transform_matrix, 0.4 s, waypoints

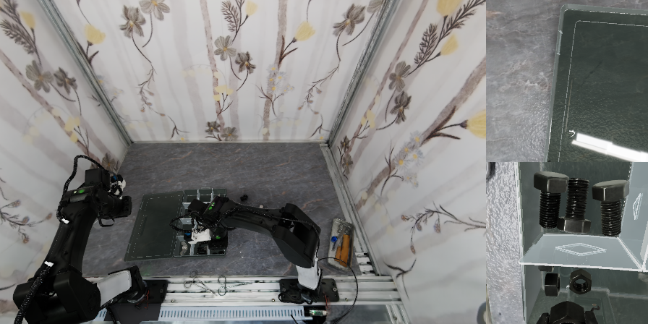R 145 23 77, -8 9 -99, 99 8 -7, 20. L 238 365 162, 32 5 -95, 16 -99 0, 20. Camera -130 -74 887, 64 0 -77, -1 -100 0
right matrix: -0.071 0.995 -0.076 0.145 0.993 0.078 0.092 0.023 0.097 -0.069 -0.993 0.077; gripper: 0.020
left matrix: 0.933 0.160 0.321 0.238 0.151 -0.987 0.052 0.365 0.325 0.001 -0.946 0.162; gripper: 0.020

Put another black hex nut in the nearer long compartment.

right matrix: -0.050 0.997 -0.055 0.143 0.986 0.059 0.159 0.033 0.162 -0.046 -0.986 0.059; gripper: 0.000
left matrix: 0.933 0.160 0.321 0.239 0.153 -0.987 0.047 0.365 0.324 0.006 -0.946 0.162
